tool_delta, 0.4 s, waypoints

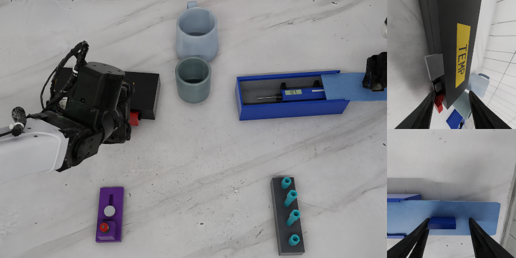R 379 643 453, -3 95 32, 100 1 7, 68. L -151 646 405, 8 71 70, 7 -71 71, 61. Camera 703, -1 88 47, 100 1 0

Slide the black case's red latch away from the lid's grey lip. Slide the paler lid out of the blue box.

R515486450501500501499 L550489506500501500499
